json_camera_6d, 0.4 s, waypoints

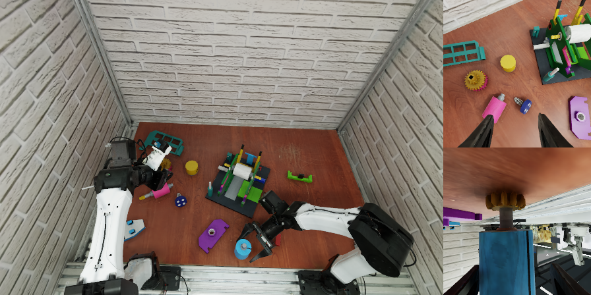R 86 353 773, -74 66 7, 54 66 -51, 74. L -196 82 758, 35 0 94, 84 45 -32, 49. Camera 905, 4 -61 -79
{"right": {"position": [0.086, 0.353, 0.773], "rotation": [0.386, 0.347, 0.855, 0.544, 0.662, -0.515], "gripper": 0.074}, "left": {"position": [-0.196, 0.082, 0.758], "rotation": [0.421, -0.893, -0.156, 0.835, 0.449, -0.317], "gripper": 0.049}}

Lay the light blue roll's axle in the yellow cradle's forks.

{"right": {"position": [0.083, 0.350, 0.779], "rotation": [0.391, 0.322, 0.862, 0.528, 0.689, -0.497], "gripper": 0.075}, "left": {"position": [-0.196, 0.082, 0.758], "rotation": [0.428, -0.891, -0.152, 0.836, 0.454, -0.309], "gripper": 0.050}}
